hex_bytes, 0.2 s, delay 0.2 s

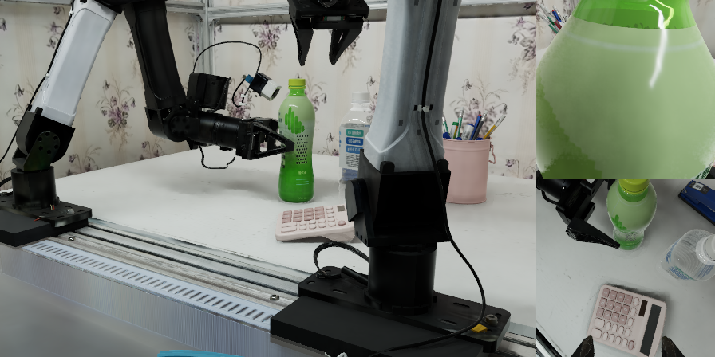R 74 5 830, -9 86 51, 98 -2 21, 40. L 44 159 976, 95 12 -29, -29 -6 -96, 84. Camera 265, 0 22 97, 100 0 0

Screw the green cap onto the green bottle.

80D8047E97F68077FE9288067FF7F6800800800127
